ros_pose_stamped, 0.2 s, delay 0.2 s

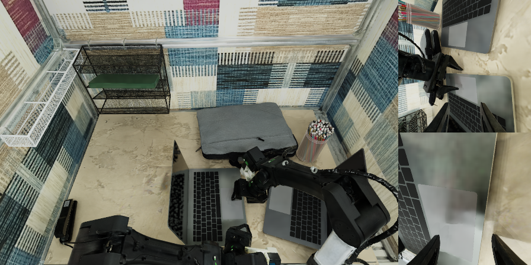R 255 -100 32, 0 37 -93, -1 -93 -37, 61. L 106 -82 116, 68 -43 -59, -61 9 -78, 40. Camera -124 40 876, 64 1 -77, -1 -100 -3
right_pose: {position: {x: 0.2546, y: -0.0998, z: 0.0325}, orientation: {x: -0.982, y: 0.002, z: 0.001, w: 0.189}}
right_gripper: {position: 0.0611}
left_pose: {position: {x: 0.1062, y: -0.0816, z: 0.1164}, orientation: {x: -0.524, y: 0.720, z: -0.422, w: 0.168}}
left_gripper: {position: 0.0396}

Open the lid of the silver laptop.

right_pose: {position: {x: 0.2497, y: -0.1010, z: 0.0238}, orientation: {x: -0.983, y: 0.003, z: 0.010, w: 0.184}}
right_gripper: {position: 0.0602}
left_pose: {position: {x: 0.1062, y: -0.0814, z: 0.1162}, orientation: {x: -0.524, y: 0.721, z: -0.422, w: 0.169}}
left_gripper: {position: 0.0399}
